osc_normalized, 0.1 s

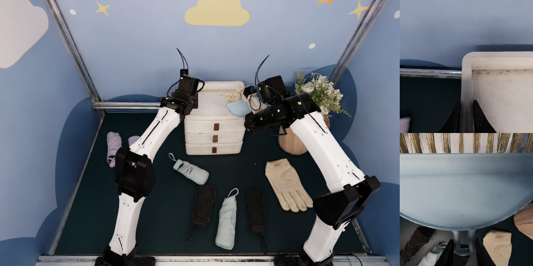R 408 -126 306, 50 24 -83, 44 -90 0, 27. L 591 115 272, 85 4 -52, 5 -100 -1, 15. Camera -116 64 885, 64 -1 -77, 0 -100 1

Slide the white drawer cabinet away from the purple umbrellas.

[0.001, 0.000, -0.004, 0.004, 0.000, 0.004, 1.00, 0.000, 0.000, 0.000, 0.000, 0.000, 0.000, 1.00]
